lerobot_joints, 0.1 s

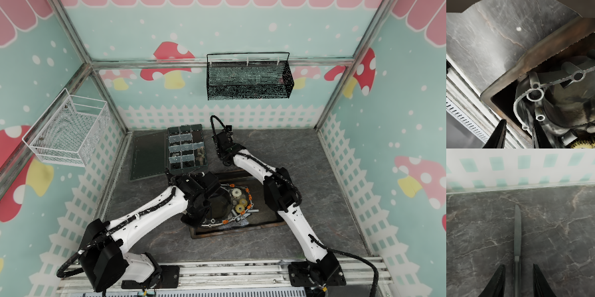R joints 36 153 136 -30 31 29, 581 8 63, 77 -8 -63, -9 -100 1, 28. L joints -45 83 67 -72 3 -106, 168 131 127, -3 -4 -100, 89 -46 -1, 25. Camera -86 55 886, 62 -2 -79, -1 -100 1
{"right_j1.pos": 35.6, "right_j2.pos": 153.2, "right_j3.pos": 135.7, "right_j4.pos": -29.6, "right_j5.pos": 30.6, "right_j6.pos": 28.6, "right_grip.pos": 30, "left_j1.pos": -44.7, "left_j2.pos": 83.5, "left_j3.pos": 66.6, "left_j4.pos": -72.4, "left_j5.pos": 3.1, "left_j6.pos": -106.3, "left_grip.pos": 27}

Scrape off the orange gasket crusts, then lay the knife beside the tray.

{"right_j1.pos": 36.0, "right_j2.pos": 156.8, "right_j3.pos": 137.1, "right_j4.pos": -27.8, "right_j5.pos": 31.3, "right_j6.pos": 29.5, "right_grip.pos": 31, "left_j1.pos": -44.7, "left_j2.pos": 83.7, "left_j3.pos": 62.3, "left_j4.pos": -68.0, "left_j5.pos": 3.1, "left_j6.pos": -106.1, "left_grip.pos": 29}
